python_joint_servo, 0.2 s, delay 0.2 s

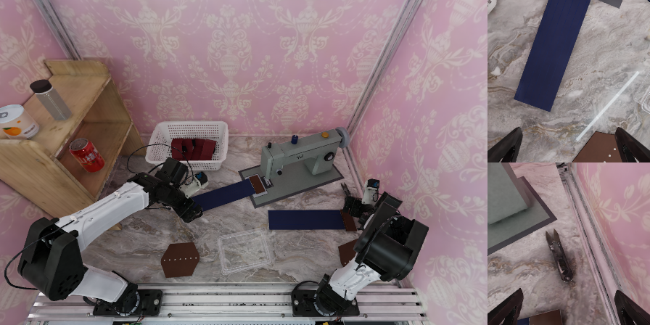R joints -40 95 34 19 -23 -16, 334 -504 61, 78 -15 -61, -22 -97 -4, 94. L joints -28 85 61 -44 9 19, 281 131 131, 26 -31 -91, -75 -66 1, 95. Camera -128 -55 867, 63 0 -77, 0 -100 0
right.servo_j([-0.700, 1.655, 0.594, 0.328, -0.401, -0.278])
right.gripper.move(0.094)
left.servo_j([-0.483, 1.487, 1.061, -0.772, 0.154, 0.338])
left.gripper.move(0.095)

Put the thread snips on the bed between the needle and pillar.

right.servo_j([-0.776, 1.733, 0.645, 0.438, -0.635, -0.398])
right.gripper.move(0.095)
